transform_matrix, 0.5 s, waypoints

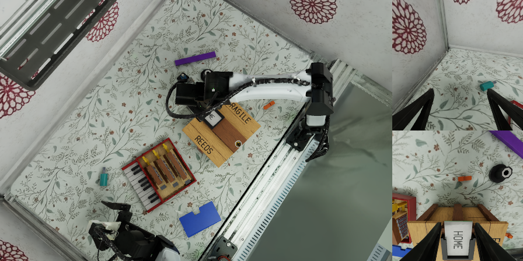R 348 -105 127, 17 -3 -99, -18 -98 0, 56. L 397 381 113, 91 26 -32, 28 -96 2, 93. Camera 219 106 985, 11 -15 -98, -81 -59 0
right matrix: 0.970 -0.176 0.168 0.348 -0.172 -0.984 -0.034 -0.105 0.171 0.004 -0.985 0.127; gripper: 0.056
left matrix: 0.301 0.276 0.913 0.397 0.105 -0.961 0.256 0.381 0.948 0.019 -0.318 0.113; gripper: 0.093

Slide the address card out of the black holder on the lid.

right matrix: 0.969 -0.175 0.175 0.348 -0.173 -0.984 -0.030 -0.106 0.177 -0.001 -0.984 0.122
left matrix: 0.300 0.276 0.913 0.397 0.105 -0.961 0.256 0.381 0.948 0.019 -0.318 0.113
